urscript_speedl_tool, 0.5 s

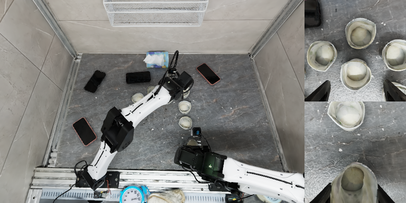R 171 770 115, 2 87 50, 100 -1 -2, 56. L 72 746 392, -3 88 47, 100 3 -1, 80. Camera 842, -2 91 42, 100 2 0

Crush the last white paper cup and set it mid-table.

speedl(in_tool([0.000, 0.000, 0.000, 0.00, 0.00, 0.00]), a=5) # right
rq_move(110) # right
speedl(in_tool([-0.001, 0.001, 0.000, 0.00, 0.00, 0.00]), a=5) # left
rq_move(33) # left
